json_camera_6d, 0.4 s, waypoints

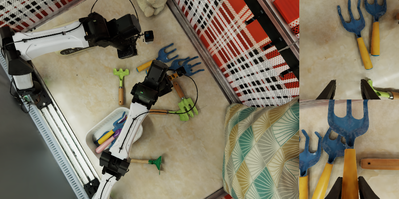R 81 -91 835, 47 -27 84, 46 89 3, 23. L -63 -211 782, 38 0 93, 17 98 -6, 37. Camera 892, 0 -6 -100
{"right": {"position": [0.081, -0.091, 0.835], "rotation": [0.751, -0.373, -0.545, 0.459, 0.888, 0.025], "gripper": 0.023}, "left": {"position": [-0.063, -0.211, 0.782], "rotation": [0.911, -0.179, -0.373, 0.167, 0.984, -0.064], "gripper": 0.037}}

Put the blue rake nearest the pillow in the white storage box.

{"right": {"position": [0.067, -0.083, 0.722], "rotation": [0.707, -0.332, -0.625, 0.483, 0.871, 0.084], "gripper": 0.000}, "left": {"position": [-0.063, -0.211, 0.782], "rotation": [0.910, -0.179, -0.373, 0.167, 0.984, -0.066], "gripper": 0.038}}
